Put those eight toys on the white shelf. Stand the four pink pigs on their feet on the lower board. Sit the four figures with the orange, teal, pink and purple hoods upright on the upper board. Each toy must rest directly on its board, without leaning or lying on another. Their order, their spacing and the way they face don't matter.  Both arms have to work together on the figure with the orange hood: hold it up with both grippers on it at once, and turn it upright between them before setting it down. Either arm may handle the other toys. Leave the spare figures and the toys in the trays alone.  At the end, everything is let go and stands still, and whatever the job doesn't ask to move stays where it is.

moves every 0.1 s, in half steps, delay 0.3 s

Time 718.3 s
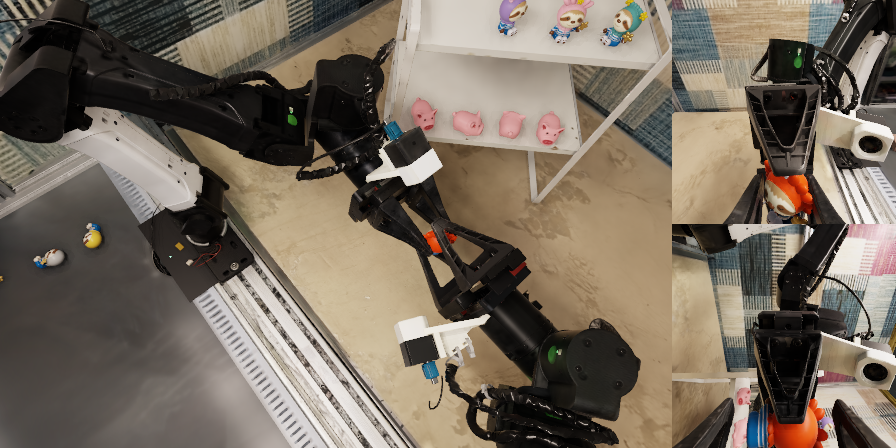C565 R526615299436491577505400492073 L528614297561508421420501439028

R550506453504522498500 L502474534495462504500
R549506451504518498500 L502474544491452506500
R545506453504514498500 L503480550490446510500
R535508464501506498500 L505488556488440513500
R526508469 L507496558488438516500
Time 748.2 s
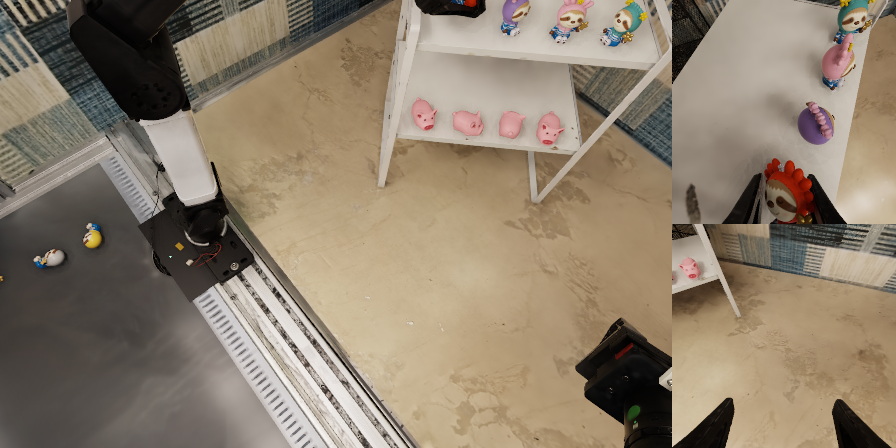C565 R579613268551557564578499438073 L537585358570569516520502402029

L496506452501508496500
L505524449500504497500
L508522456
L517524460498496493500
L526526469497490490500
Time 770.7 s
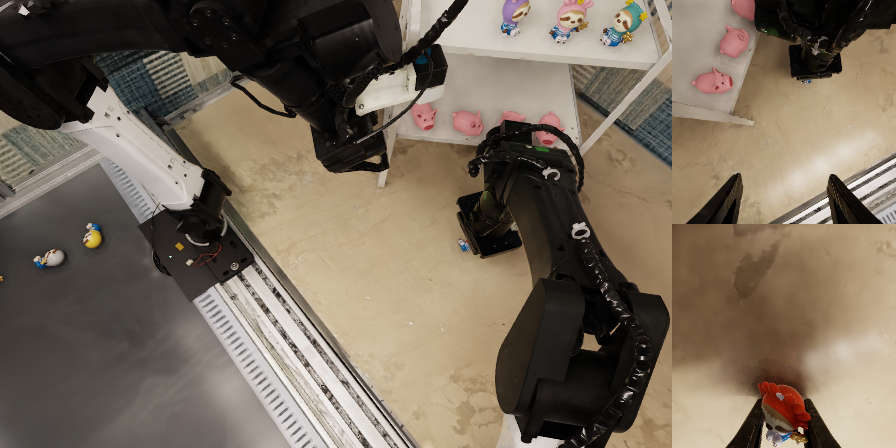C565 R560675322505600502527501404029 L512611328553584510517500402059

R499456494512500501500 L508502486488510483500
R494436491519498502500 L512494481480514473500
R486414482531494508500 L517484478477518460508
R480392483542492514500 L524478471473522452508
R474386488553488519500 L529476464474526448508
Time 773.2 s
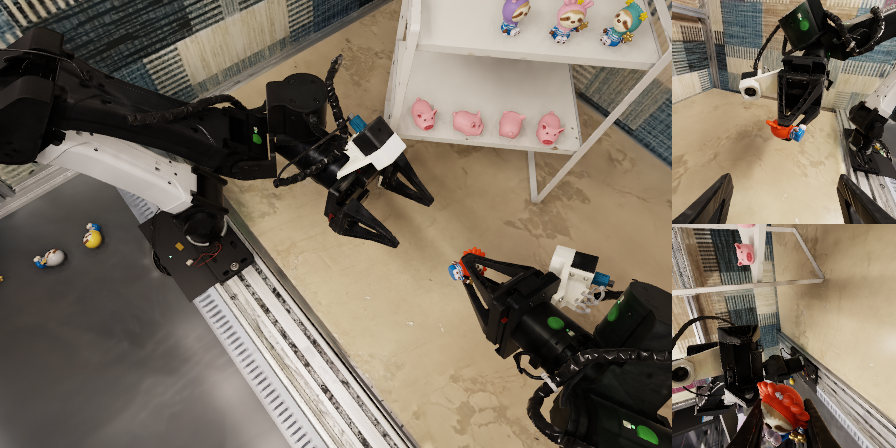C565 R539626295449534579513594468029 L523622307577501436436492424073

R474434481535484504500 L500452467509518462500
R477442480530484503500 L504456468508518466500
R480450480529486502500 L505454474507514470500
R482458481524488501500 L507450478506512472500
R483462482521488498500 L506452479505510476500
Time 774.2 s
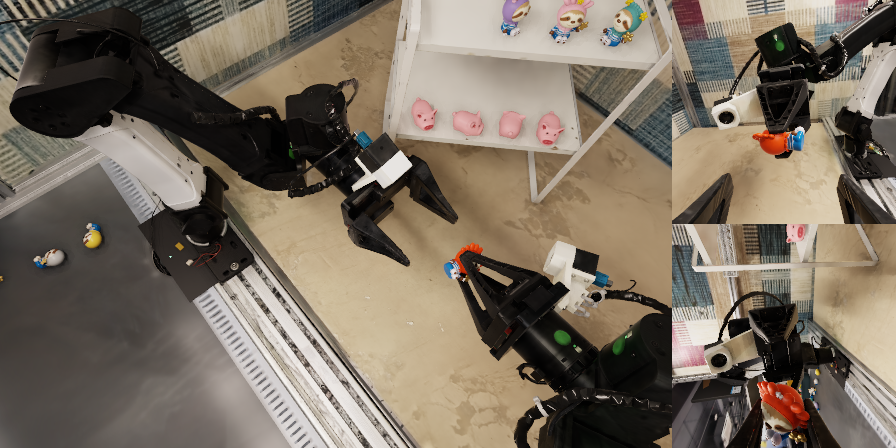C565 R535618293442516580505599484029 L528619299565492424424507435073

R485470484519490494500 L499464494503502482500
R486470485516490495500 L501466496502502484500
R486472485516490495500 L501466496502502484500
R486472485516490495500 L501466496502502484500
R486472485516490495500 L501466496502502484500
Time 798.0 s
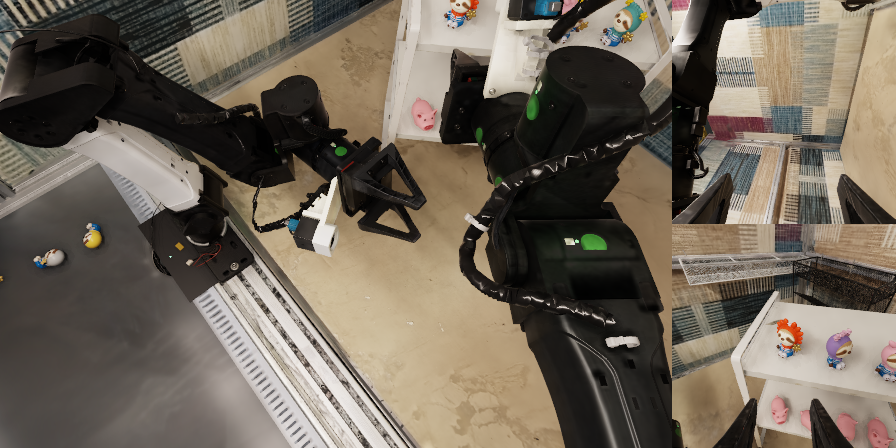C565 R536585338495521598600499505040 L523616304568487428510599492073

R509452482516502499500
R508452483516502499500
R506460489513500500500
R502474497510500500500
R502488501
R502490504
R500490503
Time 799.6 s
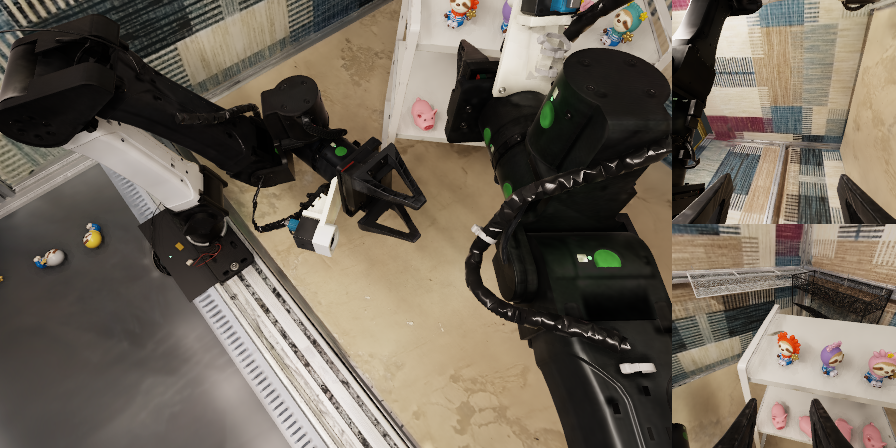C565 R536579335495516599600499505040 L523616304568487428510599492073

R500496503
R502496501
R500496503
R502496501
R502494501
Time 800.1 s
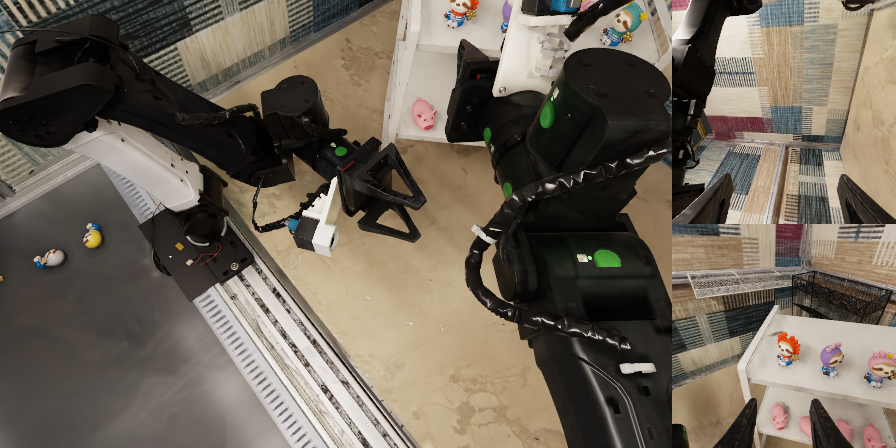C565 R536579335495516599600499505040 L523616304568487428510599492073

R500496503
R502494501
R502494501
R502494501
R500494503
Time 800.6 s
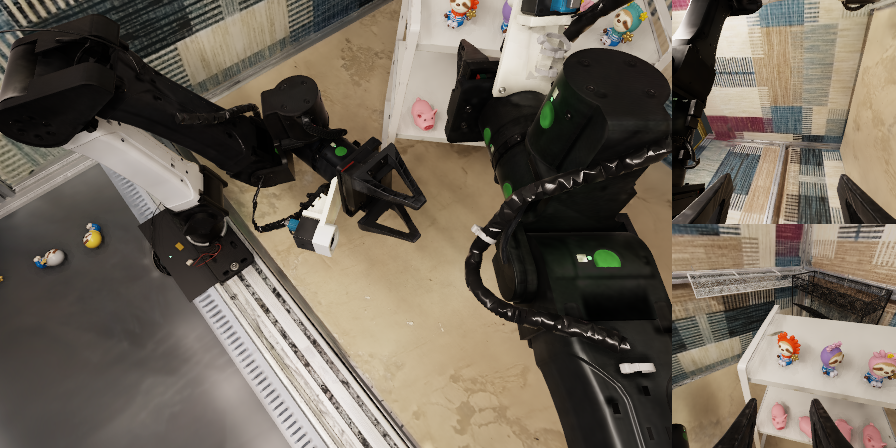C565 R536579335495516599600499505040 L523616304568487428510599492073

R500496503
R502494501
done
